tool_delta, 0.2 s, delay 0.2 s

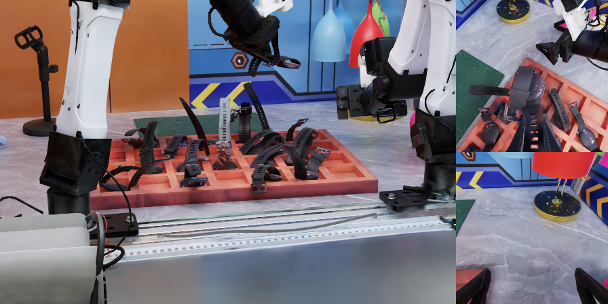R 289 389 1545, -5 40 92, 100 -4 7, 96. L 83 262 1426, 51 73 46, 67 0 -74, 20. Camera 471, 0 30 95, 100 0 0

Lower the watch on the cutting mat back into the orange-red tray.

R500500500500500500500 L487560505514506485495
